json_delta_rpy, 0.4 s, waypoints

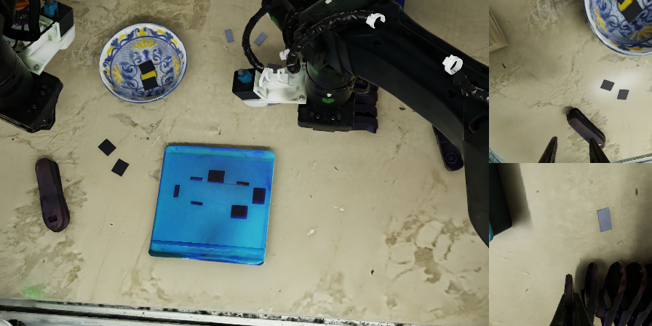R 334 -65 43, 0 0 -100, 99 -11 0, 7. L 309 297 107, 0 0 -100, -42 -91 0, 29. Camera 3 2 860, 31 4 -95, 1 -100 -4

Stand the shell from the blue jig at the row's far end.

{"right": {"position": {"x": 1.0, "y": -1.6, "z": -14.4}, "rotation": {"roll": -0.3, "pitch": -0.2, "yaw": -0.1}, "grip": 0.00}, "left": {"position": {"x": 0.3, "y": 0.0, "z": 0.0}, "rotation": {"roll": 0.0, "pitch": 0.0, "yaw": -0.1}, "grip": 0.30}}
